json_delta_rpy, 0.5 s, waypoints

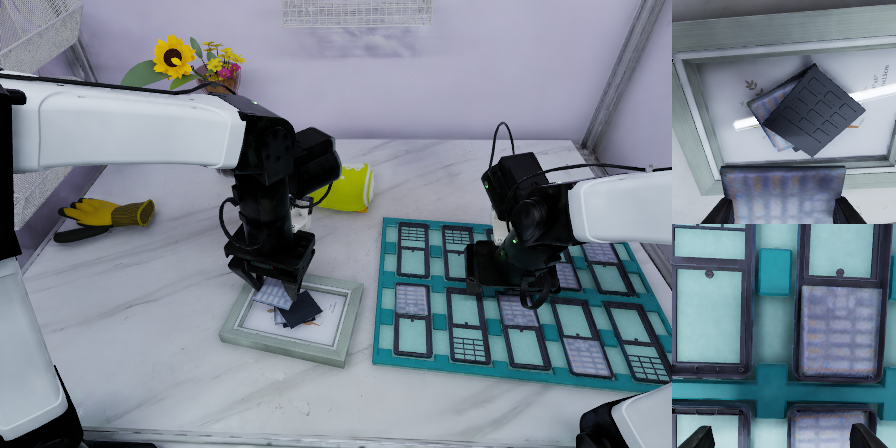R 275 -250 45, 37 -4 -93, -5 -100 3, 69. L 225 80 87, -3 2 -100, -28 -96 -1, 51. Camera -148 -32 558, 73 5 -68, 5 -100 -2

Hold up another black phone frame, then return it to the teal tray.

{"right": {"position": {"x": 34.1, "y": 30.8, "z": 12.3}, "rotation": {"roll": 0.7, "pitch": -19.6, "yaw": -2.6}, "grip": 0.73}, "left": {"position": {"x": -0.9, "y": -4.5, "z": 15.5}, "rotation": {"roll": -1.7, "pitch": -1.7, "yaw": -1.7}, "grip": 0.50}}
